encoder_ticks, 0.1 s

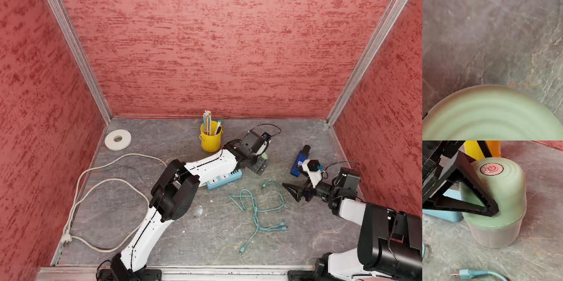R joints -18 83 26 19 -60 -32, 327 -260 123, 65 69 -32, 73 -69 -2, 95. L joints -46 135 111 -23 -2 -1, 430 -139 93, 49 -47 -74, -70 -71 -2, 85. Camera -127 56 885, 64 -1 -77, 0 -100 1
1843,2997,2348,2265,1365,1684,95,1521,3588,3307,1787,2028,2038,85

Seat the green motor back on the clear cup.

1843,2997,2348,2265,1365,1684,96,1521,3588,3307,1787,2028,2038,81
